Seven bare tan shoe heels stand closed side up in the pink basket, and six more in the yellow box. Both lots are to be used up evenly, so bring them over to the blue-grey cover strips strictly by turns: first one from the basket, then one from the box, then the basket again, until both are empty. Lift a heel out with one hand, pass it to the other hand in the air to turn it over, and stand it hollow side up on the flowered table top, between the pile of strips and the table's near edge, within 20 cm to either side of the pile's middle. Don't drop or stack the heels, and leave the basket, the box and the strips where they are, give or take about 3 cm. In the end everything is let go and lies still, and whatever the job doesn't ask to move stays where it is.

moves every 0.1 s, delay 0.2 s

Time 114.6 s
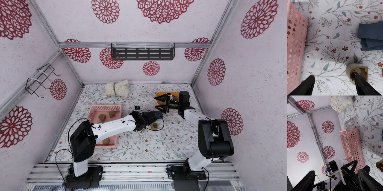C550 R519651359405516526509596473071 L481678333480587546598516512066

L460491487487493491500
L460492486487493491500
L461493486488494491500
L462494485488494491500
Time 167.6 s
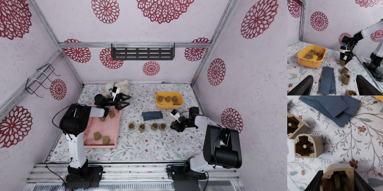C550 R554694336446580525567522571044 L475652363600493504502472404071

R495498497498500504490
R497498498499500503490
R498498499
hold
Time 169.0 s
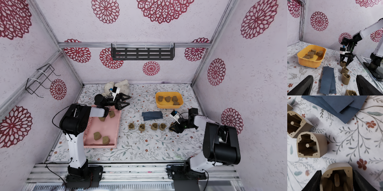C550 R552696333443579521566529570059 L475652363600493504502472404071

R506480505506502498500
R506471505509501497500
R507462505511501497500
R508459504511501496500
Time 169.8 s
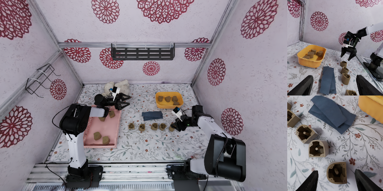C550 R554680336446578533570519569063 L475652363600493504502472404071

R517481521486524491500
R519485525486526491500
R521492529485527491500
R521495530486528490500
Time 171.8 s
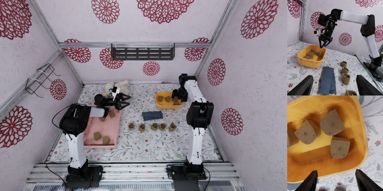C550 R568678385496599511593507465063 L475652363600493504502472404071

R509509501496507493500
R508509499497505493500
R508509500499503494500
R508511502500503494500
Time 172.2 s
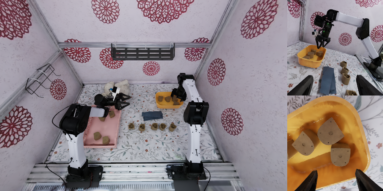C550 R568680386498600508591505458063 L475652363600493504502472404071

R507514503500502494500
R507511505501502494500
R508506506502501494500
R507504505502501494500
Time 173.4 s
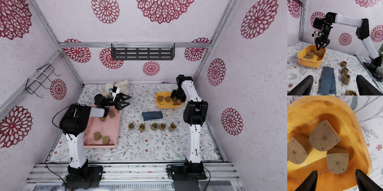C550 R570685387504600507590500456063 L475652363600493504502472404071

hold
hold
hold
hold
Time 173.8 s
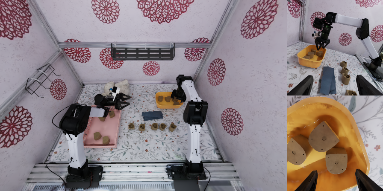C550 R570684387504600508590500456063 L475652363600493504502472404071

R499502498
R499502498
hold
hold
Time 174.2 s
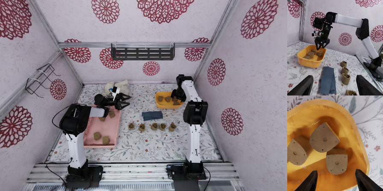C550 R570684387504600508590499456063 L475652363600493504502472404071

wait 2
R500509502
R500518504501499500500
R501524504
R501527503
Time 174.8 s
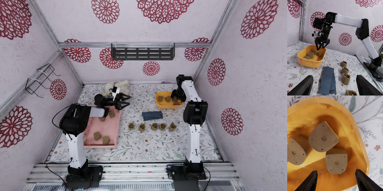C550 R570685387504600508590499456063 L475652363600493504502472404071

R501523505502499500493
R501522505503499500493
R501519503502499500491
R501516501501499500495
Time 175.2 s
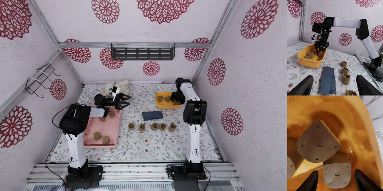C550 R570693387504600506590499456057 L475652363600493504502472404071

R501508502501499500475
R501506501501499500477
R500500499501499500486
R500496498501499500486
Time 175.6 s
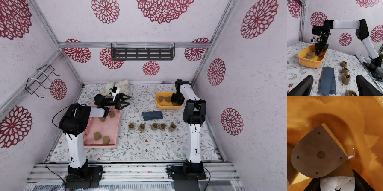C550 R570696387504600506590499456044 L475652363600493504502472404071

R500481500504499500486
R500467503507499500490
R500466503507499500490
R501454500508499501490
R503445497509500502490
R492440496509499509490
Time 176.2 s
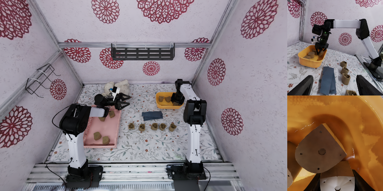C550 R570694387504600507590499456044 L475652363600493504502472404071

R480439496509498516490
R481451498507498516490
R473462492504497518490
R466470488503496520490
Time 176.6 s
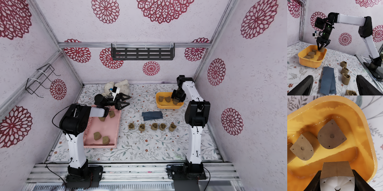C550 R566681387495599513590510457044 L475652363600493504502472404071

R470474488502496517490
R466469490505496519490
R463465493507497522490
R457462491508496525490
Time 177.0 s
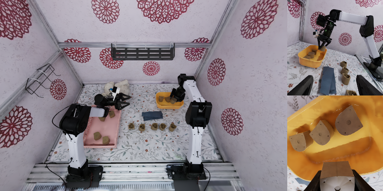C550 R559677384479597512588524458044 L475652363600493504502472404071

R452460493509496526490
R450461493510496527490
R449462494510496528490
R449463493510496528490
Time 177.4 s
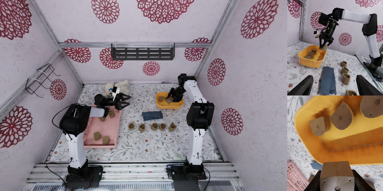C550 R548671380459590512582543461044 L475652363600493504502472404071

R450462495510496529490
R450461495511496529490
R450461495511496529490
R450461494511495529490
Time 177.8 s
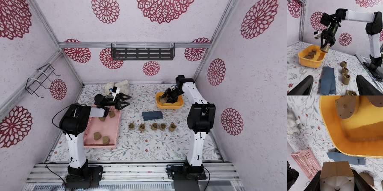C550 R534667377438577513570562463044 L475652363600493504502472404071

R451460493512495529490
R451460492511495530490
R452460490511495530490
R453459491511495529490
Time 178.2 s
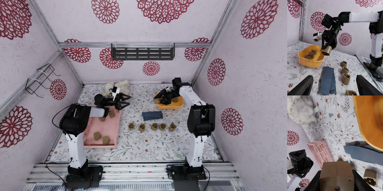C550 R521664372421561512554577466044 L475652363600493504502472404071

R454459491511495529490
R455458492512495529490 L504501500499500500500
R457458492512495528490 L508502500498500500500
R469459496513496522490 L508502500
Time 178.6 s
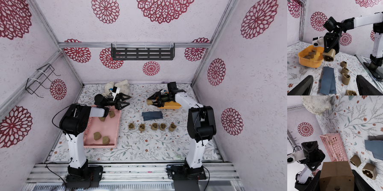C550 R507661368409541511535587466044 L475652363600493504502472404071

R473461497513496520490 L508501500
R477464498512497518490 L506500501
R479470495510497517490 L504500501
R480474494509496515490 L504499501
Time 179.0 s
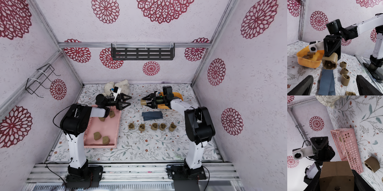C550 R497658367403523511518593468044 L477653363600493504502470405071

R486478495509496511490 L503499501
R489484496507497510490 L503498500
R491487496505498508490 L503498500
R490490495504498508490 L502498500502500500500
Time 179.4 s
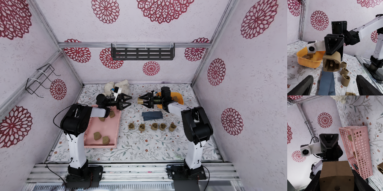C550 R492655367402514511510595470044 L477653363600493505502470405071

R490490495504498508490 L502498501
R491490495505498508490 L501498501
R492491496505499507490 L501498501
R495491496505499505490
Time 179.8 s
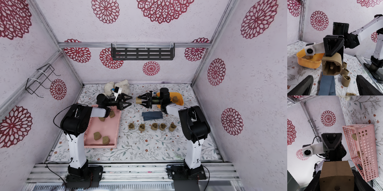C550 R489655366401509509505595468044 L478653363600493505502471404071

R498491496506500504490
R500491496506500503490
R501493496506500502490
R501494496506500502490
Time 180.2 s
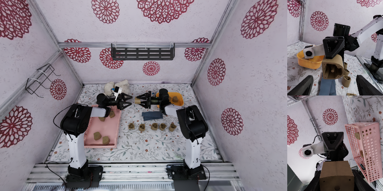C550 R488654366401506509502595468044 L478652363600493505503471404071

R501494496506500502490
R501494497505500501490
R500493498504500501490
R500493499503500501490
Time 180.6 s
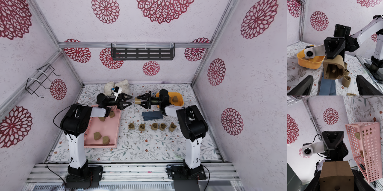C550 R488654365400505509502595469044 L478652363600493505503471404071

R500494499503500501490
R500495499
R500496499
R500497499
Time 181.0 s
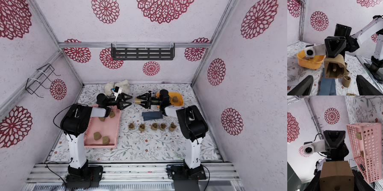C550 R488653365400503509501596472044 L478652363600493505503471404071

R500497499
R500497500
R500497500
R500497500
R500497500
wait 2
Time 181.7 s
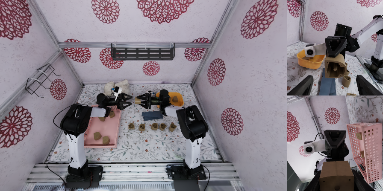C550 R488653365400503509501596472044 L478652363600493505503472404071

hold
hold
L509501501500499500500
L518502502498498500500
L525501501499498500500
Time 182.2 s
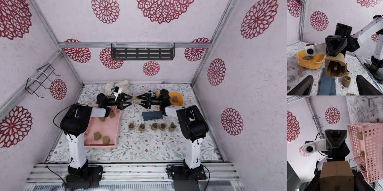C550 R488652365400503509501596472044 L479652364600493505503472404071

L526500500
L519500501501499500500
L513500501
L505500503501499500460
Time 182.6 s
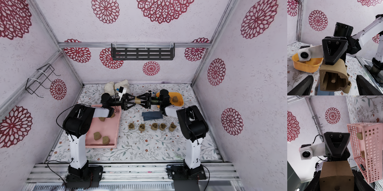C550 R488652365400503509501596472044 L487652362600493504502471404071

L501502503500499500460
L500502502500499500477
L500502500501500501487
L500502500501500501487
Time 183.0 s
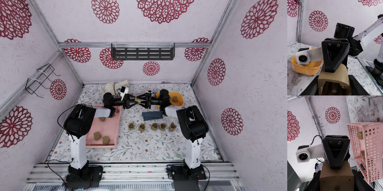C550 R488652365400503508501596473044 L489652363600493505503472404044

L500502500501500501487
R504496500501500500528 L500502500
R507491499502499500528 L500502500
R513490498502499500520 L490506499496500503490
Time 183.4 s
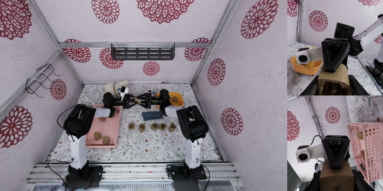C550 R488652365400503508501596472052 L489652363600493505503472404044

R518491495503498501500 L481509498491499505490
R528496495501498500500 L486515485489497511490
R534503493 L491522475489495516490
R537507488493499498500 L499530467488495521490
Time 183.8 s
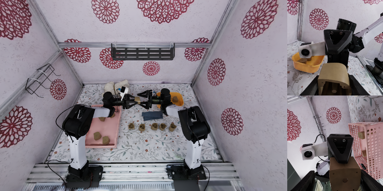C550 R491650365400503509500596473071 L486652363600497507506469405044

R537510484487500497500 L502536467487494525490
R536509480481502496500 L503539470486494527490
R535509480477503495500 L501539472486493529490
R536505483477505495500 L499540471485493530490
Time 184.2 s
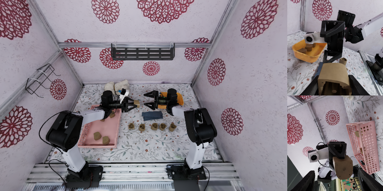C550 R503650363401506513501593463071 L488653353598517512518466407044

R535503485477506494500 L499537469486493530490
R536506484476505494500 L498533469487494529490
R535507484476505495500 L497530469487493529490
R523514485478503496500 L497528471487493528490
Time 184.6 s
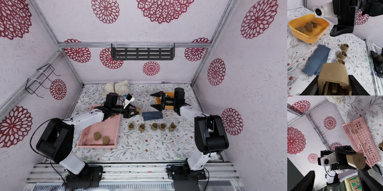C550 R514648361403516519503584446071 L490662343588545513532463413044

R510522484479501497500 L497527471488492527490
R502520488485499498500 L497529472487492527490
R501513493491499499500 L497532472486491527490
R501507497496499500500 L497530473486490527490
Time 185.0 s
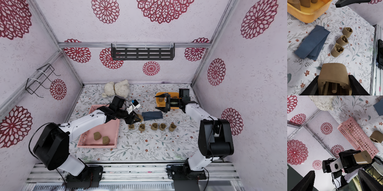C550 R520651358405524519504572431071 L492668333573568511544466417044

R501505499 L497530473485490528490
R501504500 L497532473485489528490
R501503500 L496533472485489529490
R500503500 L496533472485488528490
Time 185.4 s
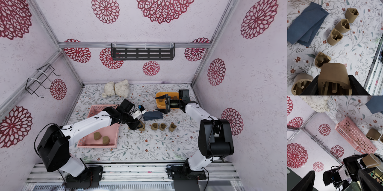C550 R520652357405525519505570429071 L495673323551586506556472422044

R499503500 L498532473486488527490
R499503500 L500533477487488523490
L501534479488489520490
L497528486491490515490
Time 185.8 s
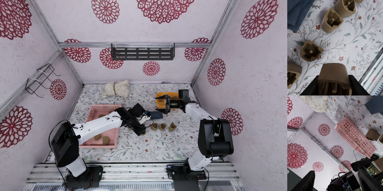C550 R520653357405526518505570428071 L498678316534594500564477427044

R499498499 L494528492492491512490
R500498499 L492527496494493509490
L494528498494494507490
L494529497494495507490
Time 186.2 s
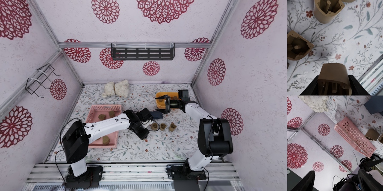C550 R520653357405525518505569428071 L499684313525597496569479430044

L494527496494495506490
L494526496494495506490
L494525496495495505490
L495525497495495506490
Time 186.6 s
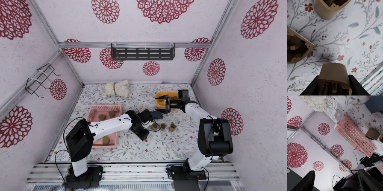C550 R520653357405525517505569428071 L499687313522597494570480431044

L496526497494496506490
L495526498494496506490
L496521498495496505490
L497515498496496504490
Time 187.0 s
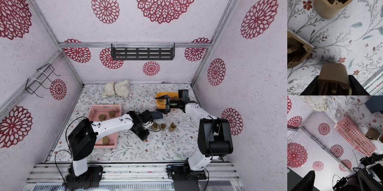C550 R520653357405525517505570428071 L498691313520598492570480432044

L498512499497496503490
L498512499497496503490
L498512499497496503490
L498512499497496503490
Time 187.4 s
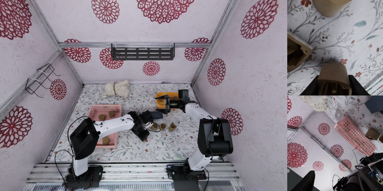C550 R520653357405525517505570428071 L499692313520598492570480432044

L498510499497496503490
L498506499498497502490
L499502499
hold
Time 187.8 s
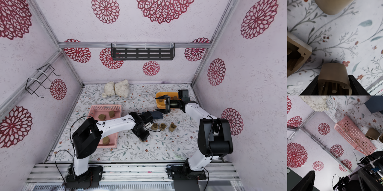C550 R520653357405525517505569428071 L498695312517598490573481434044

hold
L498506498499500501507
L496513497
L495509497499501501516
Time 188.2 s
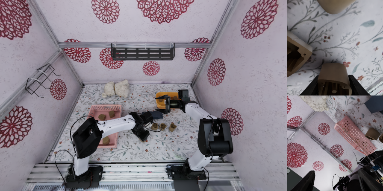C550 R520653357405525517505569428071 L498695312517598490574481435044

L493504496499501502516
L491499498499500502510
L489496500499499501500
L491484503501499499500
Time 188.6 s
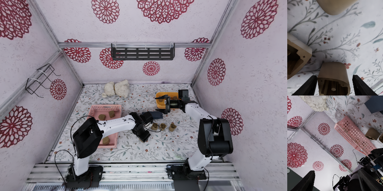C550 R520653357405525517505569428071 L498695313518598491574481435059

L494471506503499496500
L493459505504500495500
L492451505505501493500
L481455502503496497507
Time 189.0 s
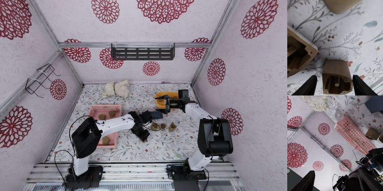C550 R520653357405525517505569428071 L497692314519598492575480436059

L469463498501492502507
L460471495499488505500
L455477494498485507500
L450482493498483507500
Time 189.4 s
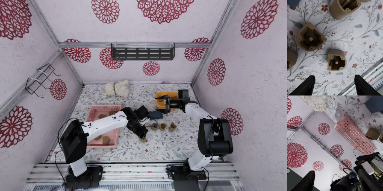C550 R520653357405525517505569428071 L492679315522597496578480440066

L448486492497482508500
L447489491497482508500
L448491492498482508500
L447493491498482508500
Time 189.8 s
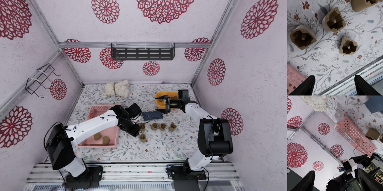C550 R520653357405525517505569428071 L479673314518598498588483455066

L447494491498481507500
L448496490498481507500
L448498490498482507500
L449500490498482508500
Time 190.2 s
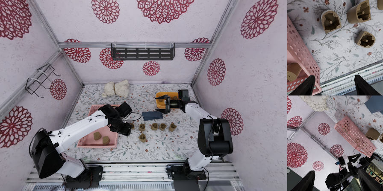C550 R520653357405525517505569428071 L465671312513599500596487473066

L449502490497482508500
L449505490498482507500
L450508490498483507500
L452513491499483506500
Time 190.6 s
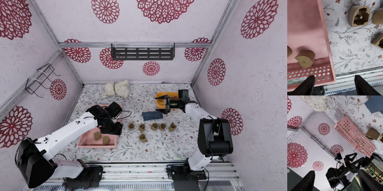C550 R520653357405525517505569428071 L451670311509600500599491493066

L457516494499484506500
L470513495500489505500
L479516496500491504500
L485518496500492504500
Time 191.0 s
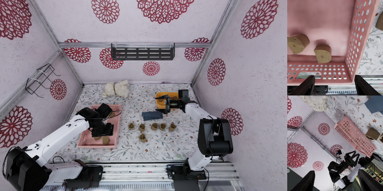C550 R520653357405525517505569428071 L439674309504600499599496511066

L484520495499492504500
L486518497499493504500
L488515498499494503500
L490512497499495503500
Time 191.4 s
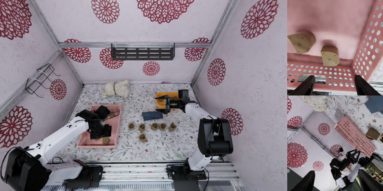C550 R520653357405525517505569428072 L436679309501600498598499518066

L492512496499497503500
L494513495
L495514495
L496515495
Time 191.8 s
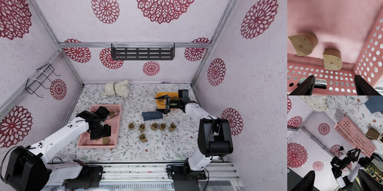C550 R520653357405525517505569428072 L435681309501600499598499521066

L497514495500500502500
L496511495
L496507495
L496505495
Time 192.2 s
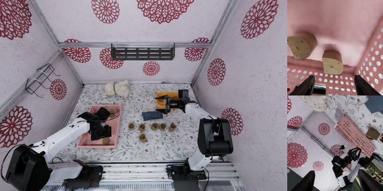C550 R520653357405525517505569428072 L435684309501600499597499522066

L495504494
L495504494
L496503495
L497501497
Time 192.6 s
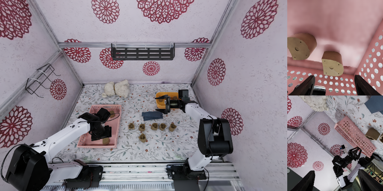C550 R520653357405525517505569428072 L434685309500600499597500522066

L498500498
hold
hold
hold
